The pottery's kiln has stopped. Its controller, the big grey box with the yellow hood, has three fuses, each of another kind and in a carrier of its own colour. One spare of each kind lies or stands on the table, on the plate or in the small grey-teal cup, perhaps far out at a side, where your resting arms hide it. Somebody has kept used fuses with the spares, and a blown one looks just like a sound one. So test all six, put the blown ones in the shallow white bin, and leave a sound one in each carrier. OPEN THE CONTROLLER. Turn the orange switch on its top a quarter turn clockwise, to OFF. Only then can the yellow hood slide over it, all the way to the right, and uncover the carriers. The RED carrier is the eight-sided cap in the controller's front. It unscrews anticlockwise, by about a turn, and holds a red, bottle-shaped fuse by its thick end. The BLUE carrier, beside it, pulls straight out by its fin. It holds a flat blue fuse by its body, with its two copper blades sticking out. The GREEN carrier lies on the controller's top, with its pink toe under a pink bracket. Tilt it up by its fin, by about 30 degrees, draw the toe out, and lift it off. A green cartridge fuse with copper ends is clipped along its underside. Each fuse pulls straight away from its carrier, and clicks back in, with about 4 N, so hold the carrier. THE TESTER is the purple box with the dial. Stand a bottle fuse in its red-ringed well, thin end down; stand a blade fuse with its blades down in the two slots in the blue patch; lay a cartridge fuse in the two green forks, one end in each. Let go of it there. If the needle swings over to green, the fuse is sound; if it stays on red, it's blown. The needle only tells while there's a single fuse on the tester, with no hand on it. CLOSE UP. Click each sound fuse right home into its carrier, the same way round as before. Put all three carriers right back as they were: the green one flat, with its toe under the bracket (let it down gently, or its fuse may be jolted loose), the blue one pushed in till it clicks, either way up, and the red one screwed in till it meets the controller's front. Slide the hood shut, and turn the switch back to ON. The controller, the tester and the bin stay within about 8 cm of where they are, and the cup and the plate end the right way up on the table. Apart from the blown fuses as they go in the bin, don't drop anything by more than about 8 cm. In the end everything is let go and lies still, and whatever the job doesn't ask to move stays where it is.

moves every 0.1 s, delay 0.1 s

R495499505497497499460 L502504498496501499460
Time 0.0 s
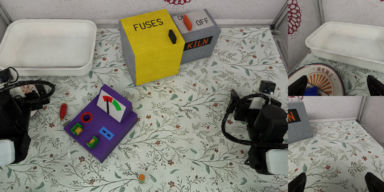C561 R587658337518531593598499481094 L405654344474530592596499527094

R489498510493494498460 L504508497491501499460
R481495518489489497460 L507515493484502497471
R474489524487484497460 L509516491480502497492
R468488526485480497460 L512515491479503496500
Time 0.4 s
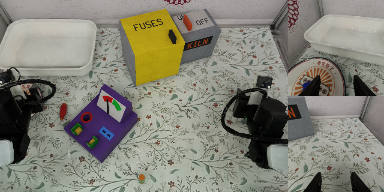C561 R585657341515537592599496486036 L406657342475539589596501527050

R466491524484479497480 L514516489477503496500
R471496516485481497500 L511515488480503496500
R472494516487482498500 L512511489481503496500
R472493519488482498500 L513507489482503496500
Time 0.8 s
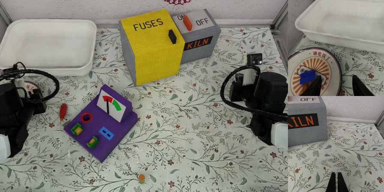C561 R577650351500546589600493503002 L409660339478555580597503524048

R471488524489481498500 L515503491483504496500
R470485527490480499500 L516500491483504496500
R472484526491479499500 L517500490483504496500
R473485525491479499500 L517500490483505496500
